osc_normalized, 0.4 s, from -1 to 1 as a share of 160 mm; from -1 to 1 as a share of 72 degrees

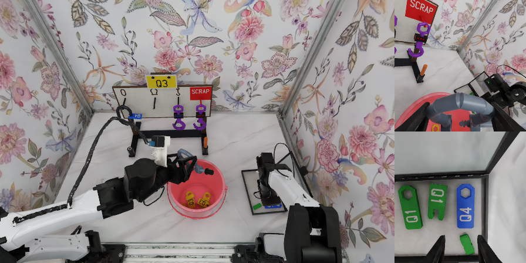R 198 -353 60, 3 -27 -96, -100 -5 -1, 39. L 230 -20 315, 73 -65 -22, -47 -71 53, 75. Camera -130 -55 880, 64 0 -77, 0 -100 1

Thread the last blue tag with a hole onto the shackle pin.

[-0.002, 0.000, -0.005, 0.000, 0.000, 0.000, 0.15, 0.000, 0.000, 0.000, 0.000, 0.000, 0.000, 0.29]
